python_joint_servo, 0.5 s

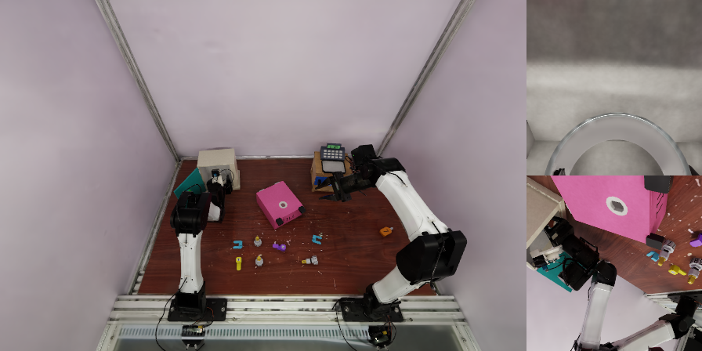R joints 9 93 93 -70 -45 77, 330 -140 247, 14 74 -66, -84 -26 -47, 30. L joints -4 130 57 64 -10 -2, 558 289 58, 98 9 -16, 10 -100 1, 67. Camera -112 59 873, 64 1 -77, 0 -100 -2
right.servo_j([0.162, 1.624, 1.619, -1.213, -0.790, 1.349])
right.gripper.move(0.030)
left.servo_j([-0.078, 2.265, 1.002, 1.117, -0.173, -0.034])
left.gripper.move(0.067)

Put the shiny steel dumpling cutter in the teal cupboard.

left.servo_j([-0.076, 2.263, 1.005, 1.100, -0.163, -0.026])
left.gripper.move(0.026)
